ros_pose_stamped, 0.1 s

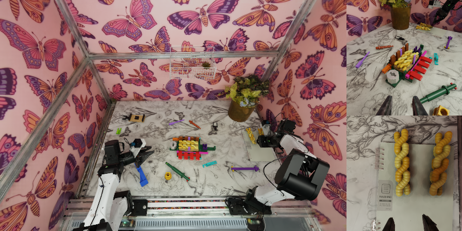R 319 -452 88, 47 -1 -88, 3 -100 3, 31. L 225 186 184, 48 -84 -27, -87 -50 0, 28. Camera -120 61 885, 63 1 -78, -1 -100 -2
right_pose: {position: {x: 0.3188, y: -0.4519, z: 0.0877}, orientation: {x: 0.971, y: 0.018, z: 0.240, w: 0.012}}
right_gripper: {position: 0.0309}
left_pose: {position: {x: 0.2247, y: 0.1861, z: 0.1839}, orientation: {x: 0.690, y: -0.400, z: 0.521, w: 0.304}}
left_gripper: {position: 0.0277}

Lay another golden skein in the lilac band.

right_pose: {position: {x: 0.3283, y: -0.4467, z: 0.0793}, orientation: {x: 0.968, y: 0.013, z: 0.252, w: -0.003}}
right_gripper: {position: 0.0305}
left_pose: {position: {x: 0.2246, y: 0.1861, z: 0.1839}, orientation: {x: 0.690, y: -0.400, z: 0.521, w: 0.304}}
left_gripper: {position: 0.0269}
